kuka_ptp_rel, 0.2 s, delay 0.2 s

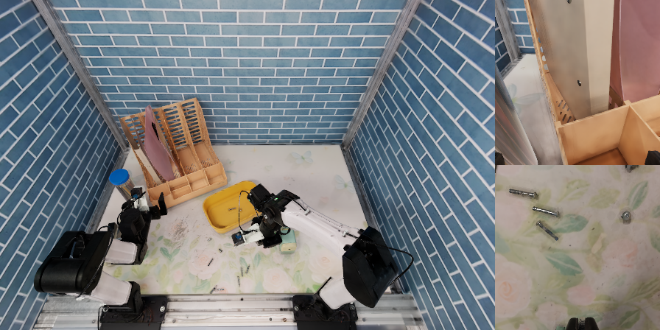R joints 41 86 63 -62 -13 -71, 184 -100 112, -8 24 -97, 93 36 1, 7. L joints -1 88 11 64 -8 0, 361 323 118, 97 12 -20, 12 -99 -3, 93. Camera -122 -51 901, 63 -1 -77, -1 -100 1

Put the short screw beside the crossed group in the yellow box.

R: PTP_REL {A1 0.05, A2 5.40, A3 6.72, A4 -0.11, A5 0.65, A6 5.48}
R: GRIP(1.7)
